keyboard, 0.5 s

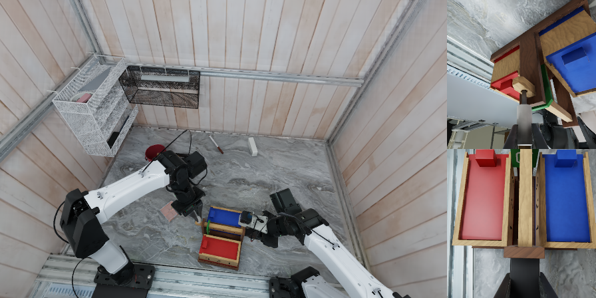R 112 746 245, -59 80 10, 19 2 98, 23. L -77 700 282, 32 89 -33, 73 -1 69, 13. Camera 880, 1 77 64, 100 -2 0

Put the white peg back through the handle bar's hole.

R> x11 L> f8 x13
